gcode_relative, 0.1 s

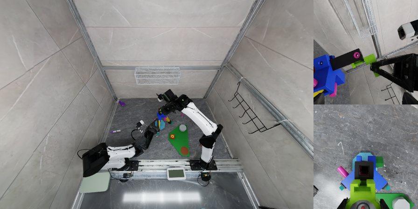R 328 3 304, 40 31 -86, 61 -79 0, 38. L 248 73 268, 91 -38 15, -28 -30 91, 90. Camera -122 65 910, 65 -1 -76, -1 -100 0

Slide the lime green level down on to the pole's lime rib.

T1 G91 G1 X0.0 Y-0.2 Z0.3 A0.0 B0.0 C0.0 S0.0
T2 G91 G1 X0.0 Y0.0 Z0.0 A0.0 B0.0 C0.0 S90.9
